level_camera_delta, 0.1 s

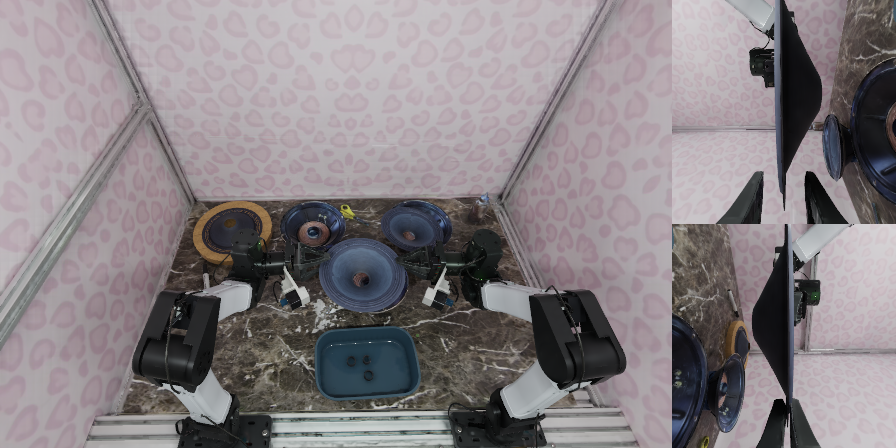R 159 670 437, -100 0 4, 0 -100 1, 2. L -25 670 441, 100 0 7, 0 100 -1, 31. Camera 906, 0 77 64, 100 0 0

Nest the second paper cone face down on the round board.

R500500500500500500499 L500500500500500500469
